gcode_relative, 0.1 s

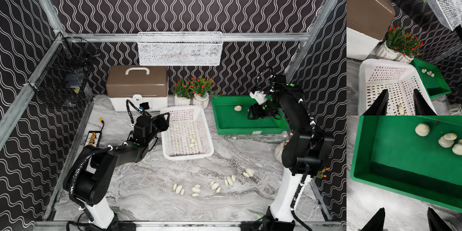R 461 -329 159, 30 16 -94, 26 -96 -8, 60. L 451 99 176, 86 -46 -21, -23 -73 64, 37. Camera -124 56 884, 63 0 -78, 0 -100 0

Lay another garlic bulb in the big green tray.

T1 G91 G1 X-17.3 Y20.6 Z3.1 A-0.6 B1.0 C2.7 S60.2
T2 G91 G1 X-0.4 Y-1.0 Z0.2 A-0.2 B0.1 C-0.1 S37.6
